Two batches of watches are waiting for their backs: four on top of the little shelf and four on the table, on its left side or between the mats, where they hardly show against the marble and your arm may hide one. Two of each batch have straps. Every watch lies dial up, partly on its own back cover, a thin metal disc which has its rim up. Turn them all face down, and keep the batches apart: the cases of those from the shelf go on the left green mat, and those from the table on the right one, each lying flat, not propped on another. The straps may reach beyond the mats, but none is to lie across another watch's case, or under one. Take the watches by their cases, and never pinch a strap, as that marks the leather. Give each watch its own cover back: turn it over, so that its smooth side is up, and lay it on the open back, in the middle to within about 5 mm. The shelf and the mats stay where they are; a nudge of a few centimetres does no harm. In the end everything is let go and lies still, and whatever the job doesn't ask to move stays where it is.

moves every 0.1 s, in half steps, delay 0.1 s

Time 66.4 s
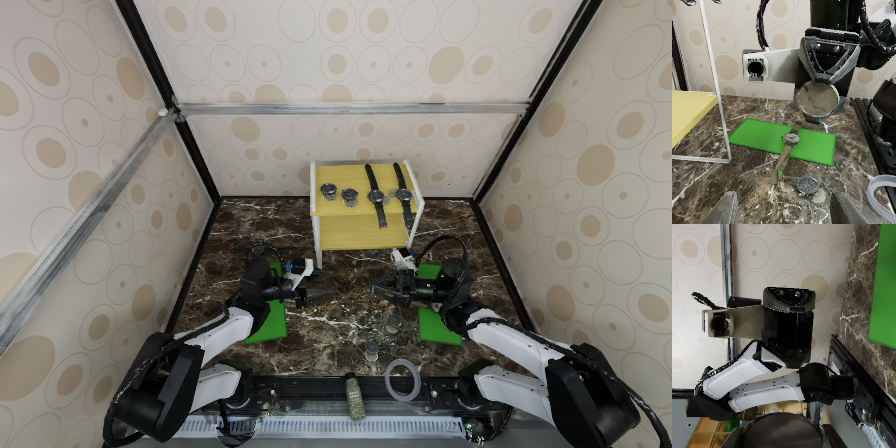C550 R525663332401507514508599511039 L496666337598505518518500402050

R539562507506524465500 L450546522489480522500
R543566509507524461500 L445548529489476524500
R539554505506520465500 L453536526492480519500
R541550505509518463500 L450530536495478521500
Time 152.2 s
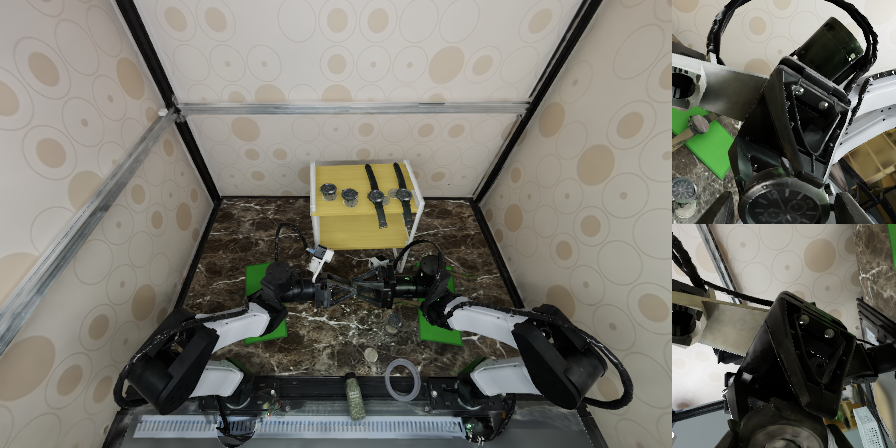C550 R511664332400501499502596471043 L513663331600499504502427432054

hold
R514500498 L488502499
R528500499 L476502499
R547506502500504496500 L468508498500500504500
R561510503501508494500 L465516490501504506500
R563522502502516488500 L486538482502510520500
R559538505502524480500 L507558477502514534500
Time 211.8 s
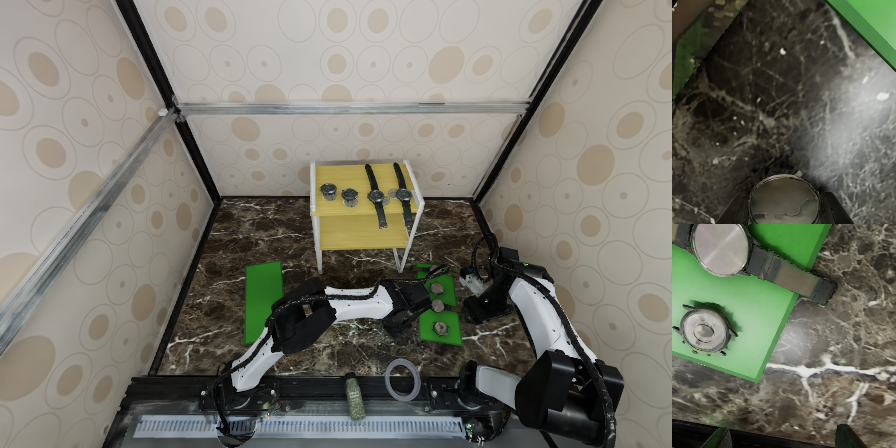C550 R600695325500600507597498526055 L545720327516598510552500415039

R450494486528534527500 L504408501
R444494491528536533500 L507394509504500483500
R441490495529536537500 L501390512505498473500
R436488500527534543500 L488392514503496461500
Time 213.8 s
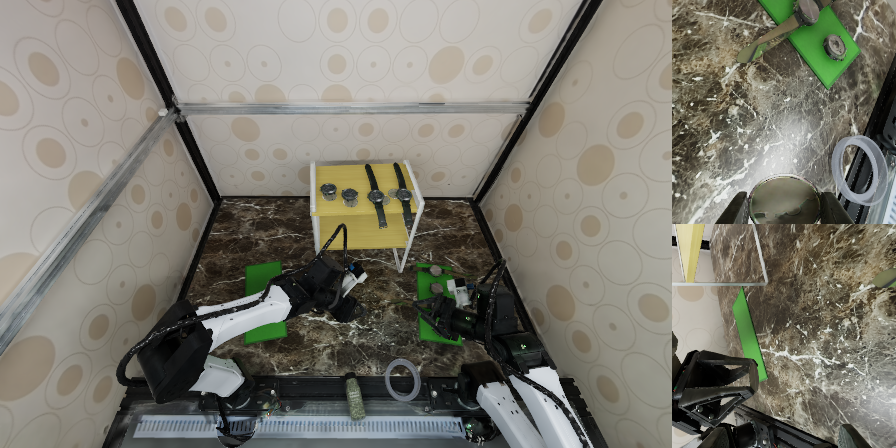C550 R552678324427549547546587482058 L518689328577563507548450428039

R421440526493482561505 L502386516514498436500
R418440524491478558500 L502386516514498436500
R418436522491474556500 L502386516516498434500
R424434521492472553500 L502388516516498434500
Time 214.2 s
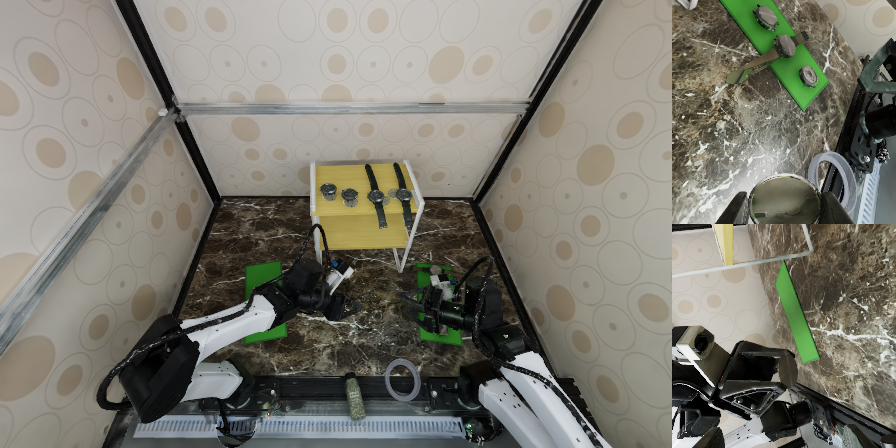C550 R541674328413534536524593472062 L514684329588546510540438433039

R428434517492470551500 L502386514518498435500
R433436510492466549500 L502382514520498435500
R438436506492462547500 L502380514522498435500
R445440499493460543500 L499380512524498435500
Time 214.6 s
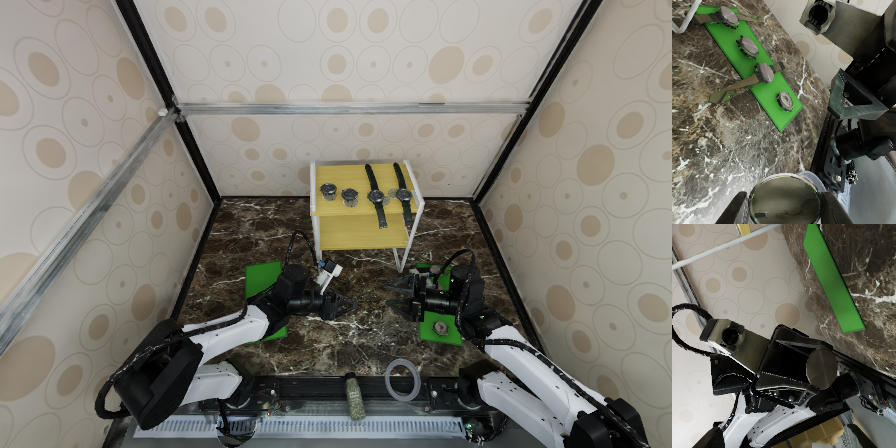C550 R531671332404519521509591460062 L513680330595527513529428437039

R453442494497460539500 L499386512522496437500
R466440486508468529500 L499396510524498447500
R472440485513474525500 L499396508526498450500
R474442487517480520500 L497396508526498452500
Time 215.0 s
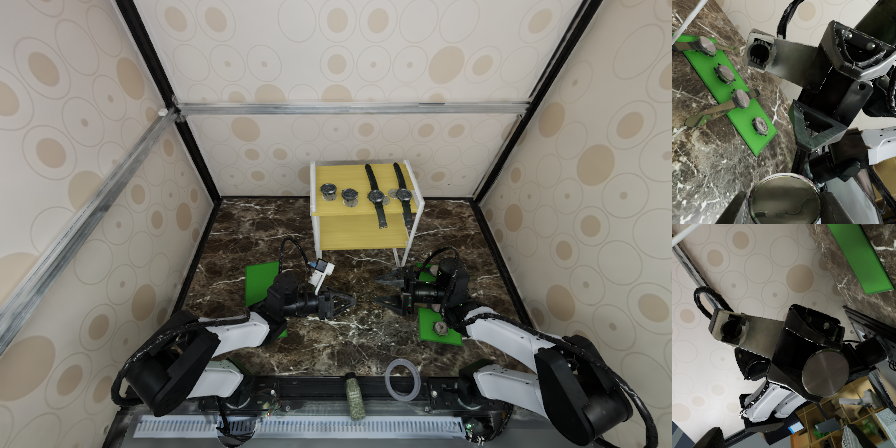C550 R525669333401508506504586450062 L513677331598510516518423439039

R474452489514484516500 L495404507527496456500
R481464490514488512500 L495412505526496463500
R483468492515492510500 L495412505526496469500
R481472494515496508500 L495416505525496471500
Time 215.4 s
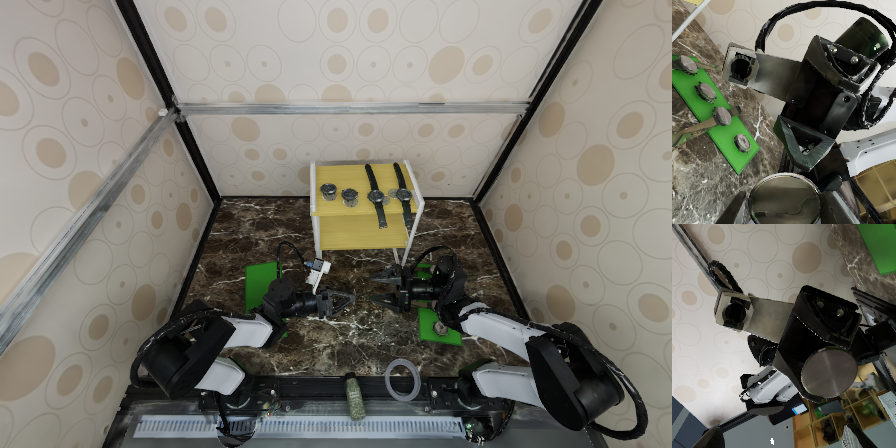C550 R522667332400504501503587450062 L513673331599499517509422439039

R479474495515496506500 L497424506523496475500
R480476498515498506500 L497432506521496477500
R486478502513500506500 L497438506522496479500
R490482503513502506500 L495440505522496481500
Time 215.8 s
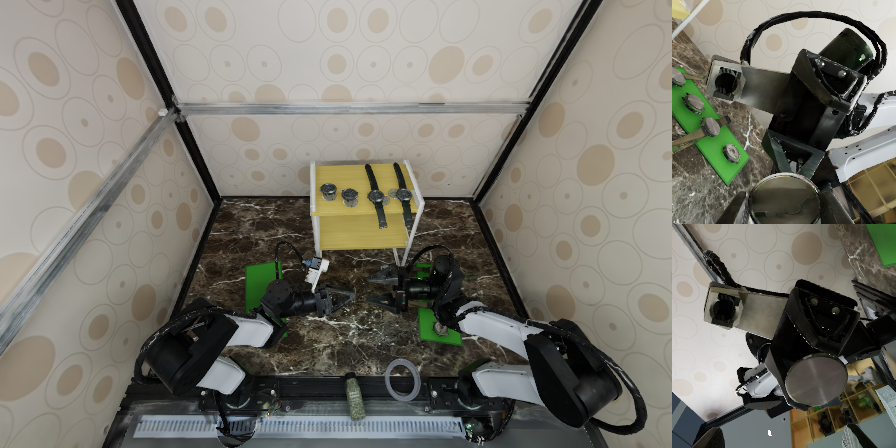C550 R520666331400504497504587451062 L513670331598494517506422438039

R494480503513502506500 L495442505520496483500
R494480503513502506500 L495442505520496483500
R496480500513502506500 L497444504520496485500
R496482500513500504500 L497448504520496485500
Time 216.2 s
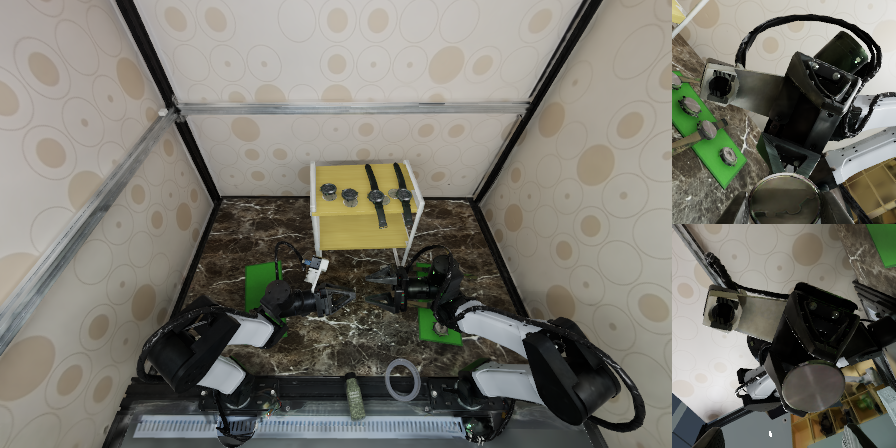C550 R520666331400503498504587451062 L513669331598492517504423437039

R496484500513500504500 L497454504517496488500
R498486500510500503500 L499464504515496490500
R498490500508500503500 L500476504509498495500
R500494500506500501500 L500486504506498497500
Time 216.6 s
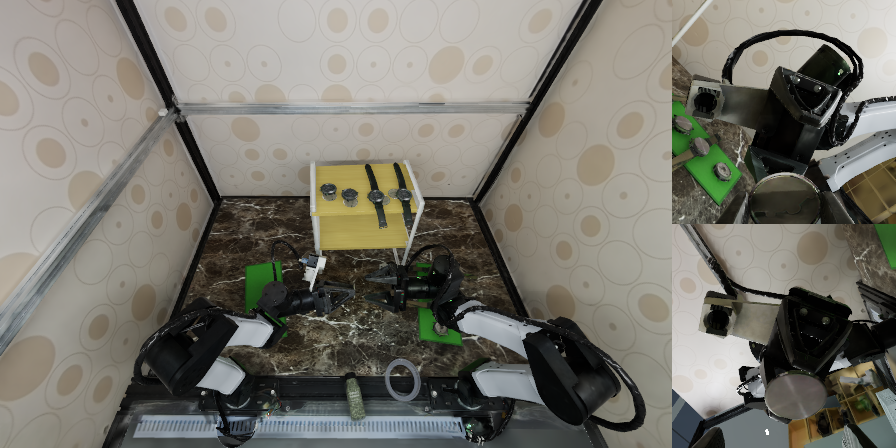C550 R519664331400502498502589454062 L512664331597486517502427432039

R500496500 L502494502
hold
hold
L500506502
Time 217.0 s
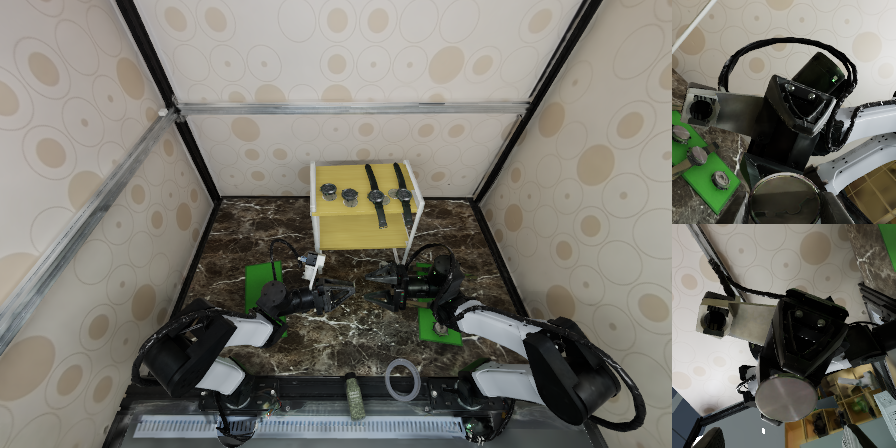C550 R519663331400501498502590456062 L512663331597485518501428431039

L500506502
L502506500
L502506500
L502506500
L500506502
L500504500
L500504500
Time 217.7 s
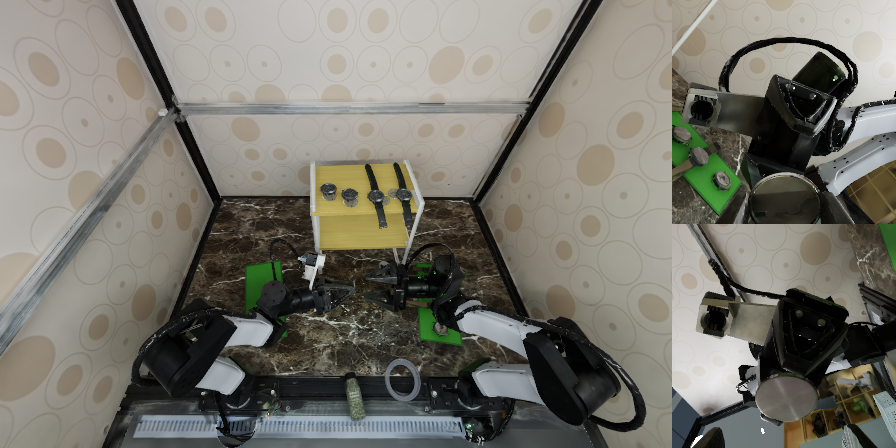C550 R519664331400501498502590456062 L512663331597485518502428430039

hold
hold
hold
hold
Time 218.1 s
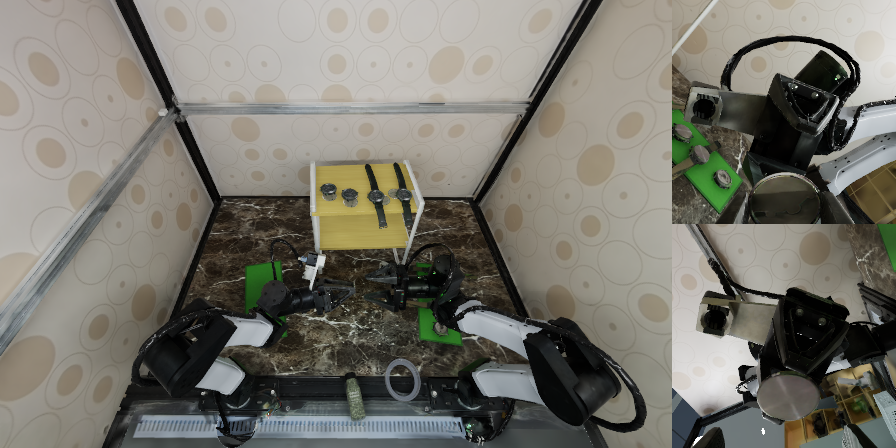C550 R519664331400502498502590456062 L512663331597485518502428431039

R494500499
R488502498
R480502498
R476504501
R478506505
R481508508
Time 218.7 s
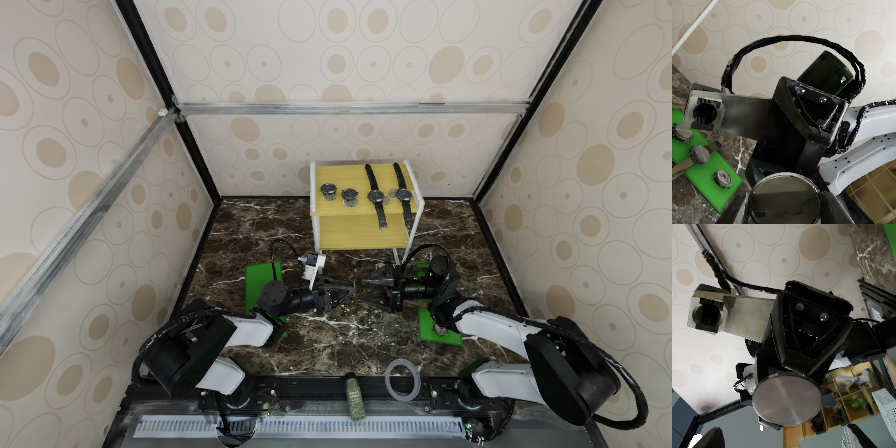C550 R516663330400502497503590456062 L512663331597485518502428431039

R483508510
R481504510
R481504508
R481502508
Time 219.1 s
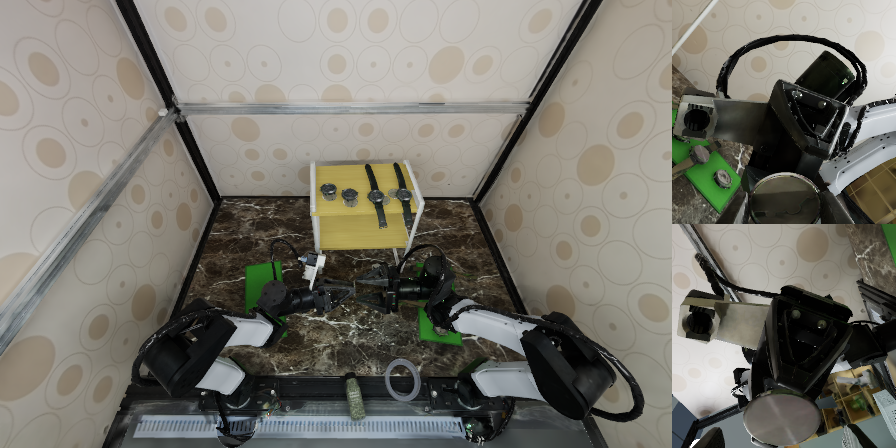C550 R513664330400502497503589455062 L512663331597485518502428431039

R487502508502504502495
R493502509502504502495
R497500508502504502494
R499502508
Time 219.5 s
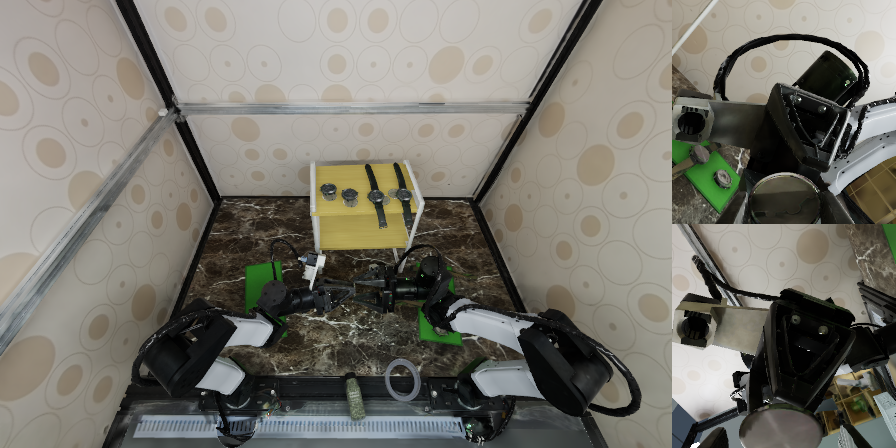C550 R512664330400503498503589455057 L512663331597485518502428431039

R499502506
R499502504
R499502504
hold
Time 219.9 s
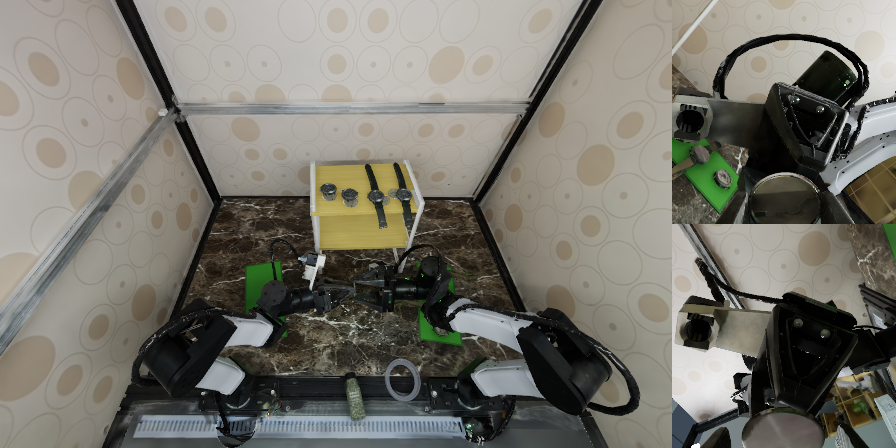C550 R511664331400502499502590456056 L512663331597485518502428431039

R500502502500500502495
R500502500500500500495
R500502500498500500494
R500502498498500500494
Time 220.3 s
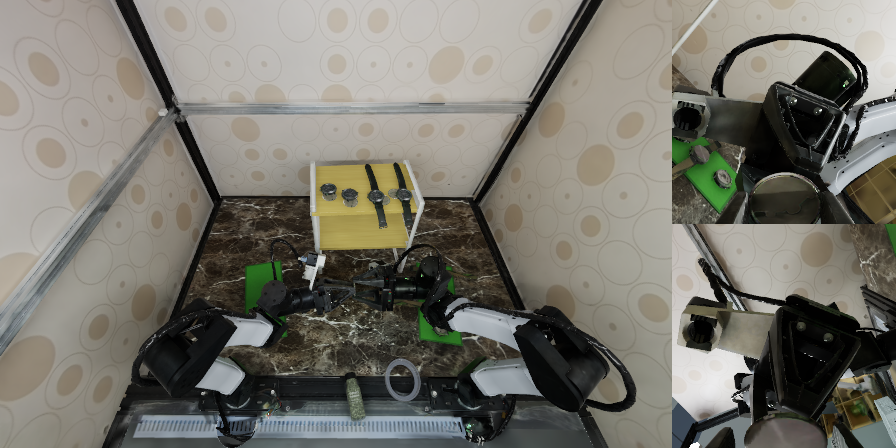C550 R511664331400501499502590457050 L512663331597485518502428431039

R500502498498500500494
R502502498498500500494
R502504498498500498494
R502504498498500498494
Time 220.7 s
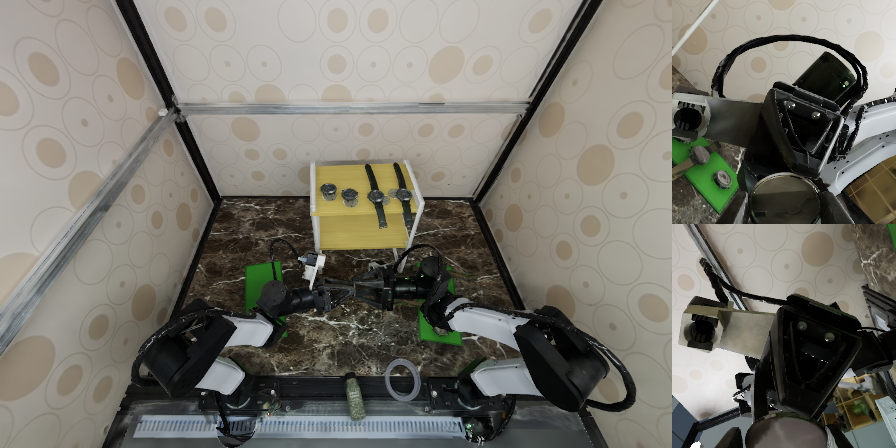C550 R511664331400501499501590457041 L512663331597485518502428431039

R502504500498500498494
R502502500500500500494
R502502500500500500495 L502504500
R502502500500500500495
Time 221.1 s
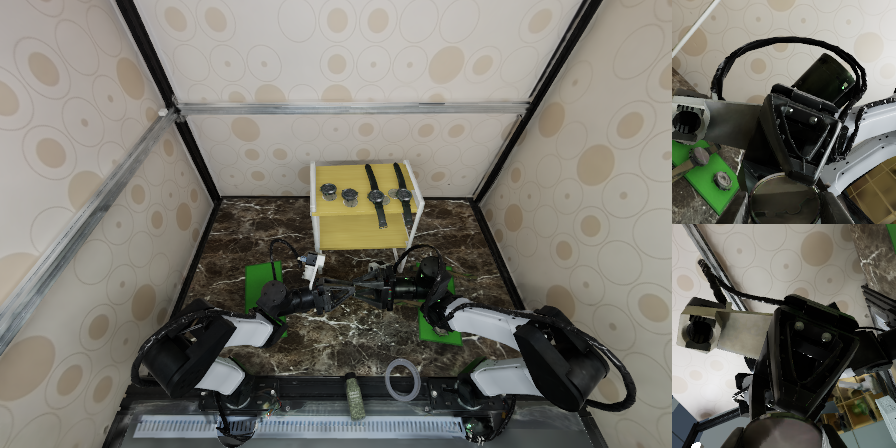C550 R511664331400501499502590456038 L512663332597485519502428431039

R502502500500500500507
hold
hold
hold
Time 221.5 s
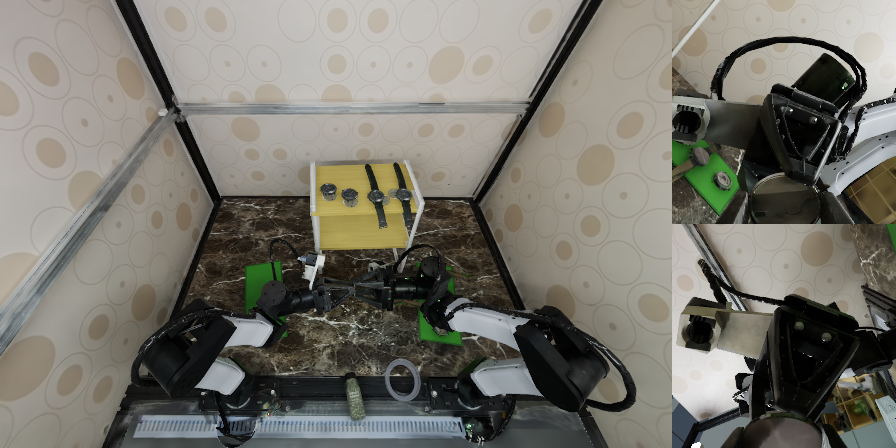C550 R511664331400501499502590456038 L512663332597485518502428431039

hold
L500502502498500500514
L500502502500500500511
L500502502500500500506
L500500500
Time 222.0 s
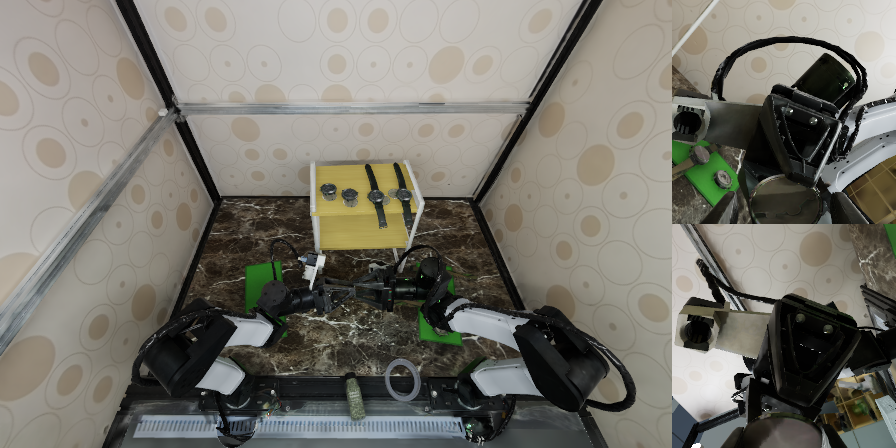C550 R511664331400501499502590456038 L512664332597486518502428431050

hold
L500496498
R512498501 L498496498
R526498501 L496496499
R546500500500504498500 L492496499
R560498497500506496500 L492496497
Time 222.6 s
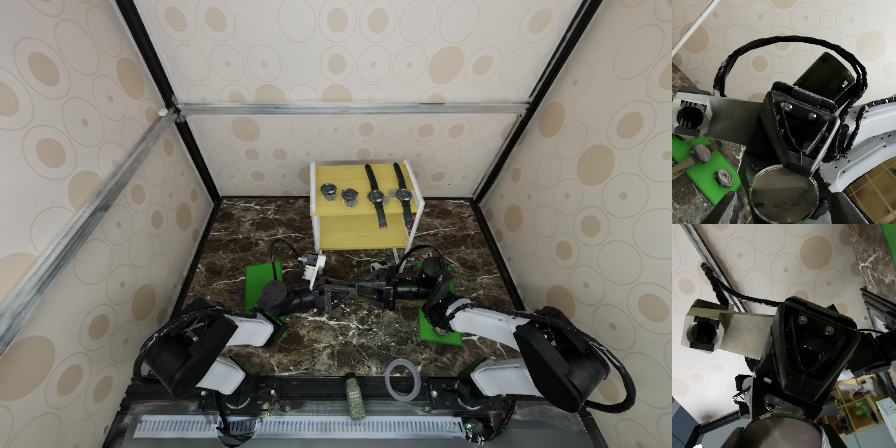C550 R515665332400501502501590456038 L512664332597486518502427431050

R568500494500514486500 L490496497
R570512495499522478500 L487496496
R572528497496528466500 L485496494
R575550505489534459500 L485498492
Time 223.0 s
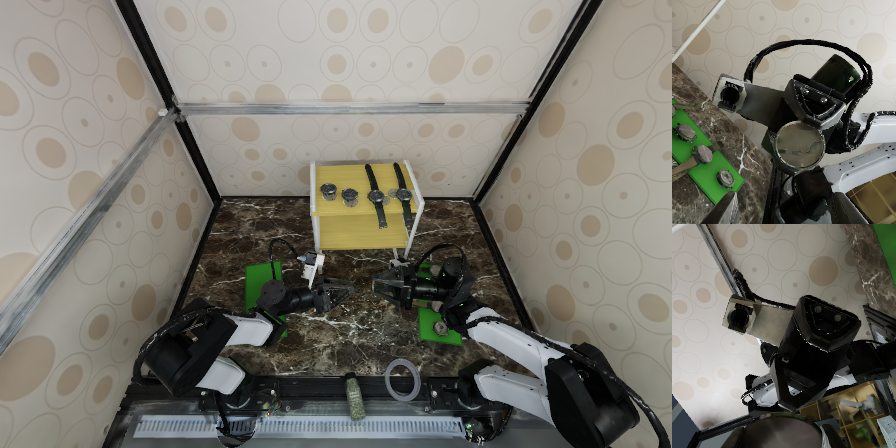C550 R526660332401505513499593462038 L511663333597486519503427431050

R578566513484536452500 L482500488
R579564516486534449500 L482504486
R578558514489528447500 L480502486
R580560510489524445500 L480502488
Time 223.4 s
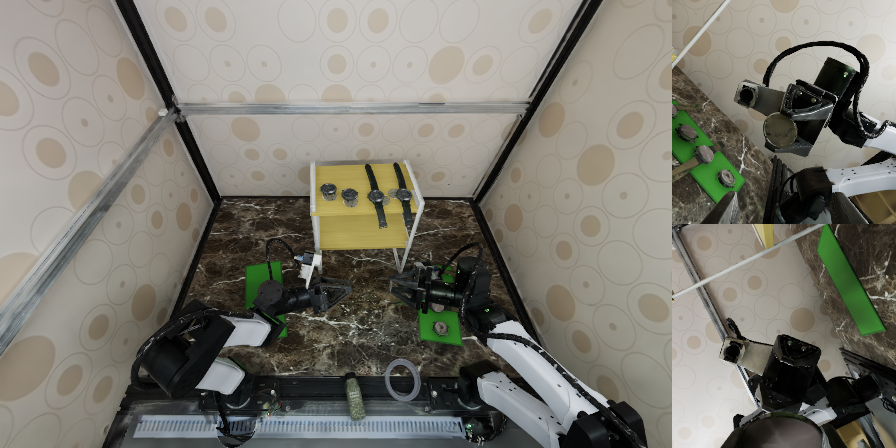C550 R539667336409526533510590458038 L509663332597485519503428431050

R579562504489520443500 L478502489
R577562501489516441500 L478502487
R576562499486510439500 L480502486
R576562499484508439500 L480502486
